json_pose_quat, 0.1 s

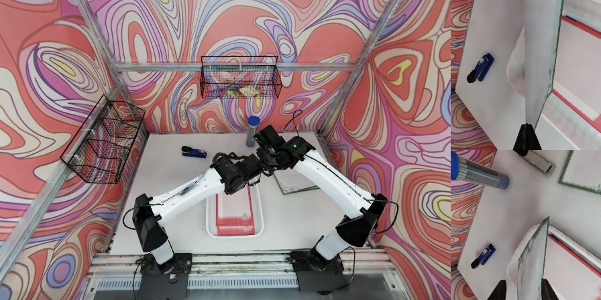R 332 -101 274, 57 3 -82, -71 -47 -52, 33. L 269 49 232, 58 9 -81, -70 -46 -55, 1. Camera -123 64 882, 64 0 -77, -1 -100 0
{"right": {"position": [0.332, -0.101, 0.274], "rotation": [0.168, -0.821, 0.485, -0.250], "gripper": 0.033}, "left": {"position": [0.269, 0.049, 0.232], "rotation": [0.194, -0.821, 0.481, -0.241], "gripper": 0.001}}

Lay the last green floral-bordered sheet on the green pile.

{"right": {"position": [0.336, -0.097, 0.274], "rotation": [0.181, -0.824, 0.477, -0.246], "gripper": 0.000}, "left": {"gripper": 0.000}}
